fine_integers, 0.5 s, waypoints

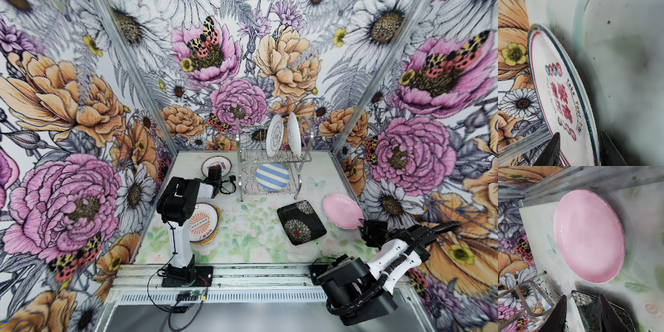R 167 -433 132, 70 -6 -71, -71 8 -70, 31. L 510 248 26, 81 10 -58, -58 -5 -81, 37. Camera -65 57 796, 65 -1 -76, -1 -100 0
16662,-43255,13197,-16794,18635,-7486,3054,51003,24816,2551,-17159,15440,-7811,3719

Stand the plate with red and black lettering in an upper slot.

16659,-43254,13186,-16820,18632,-7492,3050,51027,25102,2290,-17310,15586,-7811,0
